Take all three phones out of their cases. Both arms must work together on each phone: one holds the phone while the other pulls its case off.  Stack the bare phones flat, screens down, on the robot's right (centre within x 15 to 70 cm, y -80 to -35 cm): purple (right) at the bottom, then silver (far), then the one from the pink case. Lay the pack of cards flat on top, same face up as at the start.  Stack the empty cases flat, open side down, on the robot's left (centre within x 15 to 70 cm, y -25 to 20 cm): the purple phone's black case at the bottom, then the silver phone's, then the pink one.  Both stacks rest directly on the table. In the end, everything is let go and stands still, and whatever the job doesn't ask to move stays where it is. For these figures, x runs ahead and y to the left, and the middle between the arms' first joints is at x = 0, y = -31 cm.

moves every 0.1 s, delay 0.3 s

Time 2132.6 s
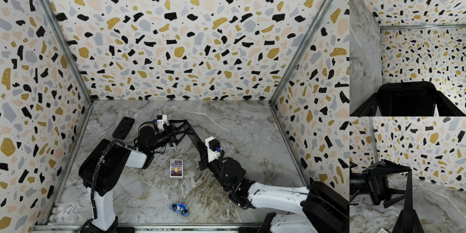C549 R524663358451500587587498549009 L514668382587494549495400497074

R478504481498484500492 L484502487499493500490
R481503484499486500492 L483502487499492500490
R484503486499488500492 L483502487499493501490
R486502488499490500492 L484502487499494501490
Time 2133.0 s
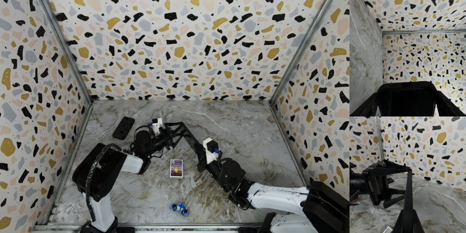C549 R521663356446500584584498554009 L509668379583495555495400497074

R490502490499492500492 L485502488499495501490
R492502492499494500492 L489501491500497500490
R495502495499495500492 L490502492500497500490
R496502496499497500492 L491502492
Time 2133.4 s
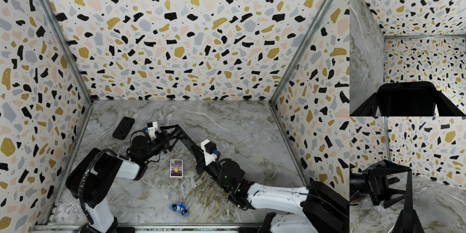C549 R519663353440500580580499560009 L505669376579495561496400498074

R497501496500497500492 L489501491500497500490
R498501497 L489501490500497501490
L488501490500497501490
L490501492
